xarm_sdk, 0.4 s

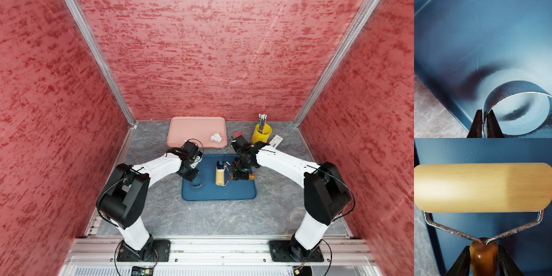R 300 -82 76, 4 23 -97, 100 -7 2, 28. L 316 140 41, 19 -11 -97, -56 -83 -1, 4. Camera -52 59 797, 63 -1 -77, 0 -100 1
right.set_servo_cartesian([299.5, -82.4, 75.5, 178.7, -13.3, 86.5])
right.set_gripper_position(271)
left.set_servo_cartesian([316.1, 140.4, 41.5, -179.3, -12.8, -34.1])
left.set_gripper_position(36)

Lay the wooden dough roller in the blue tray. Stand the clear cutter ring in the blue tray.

right.set_servo_cartesian([291.4, -69.7, 40.4, 181.2, -13.6, 91.0])
right.set_gripper_position(0)
left.set_servo_cartesian([307.8, 137.8, 23.8, -179.8, -11.0, -34.6])
left.set_gripper_position(0)
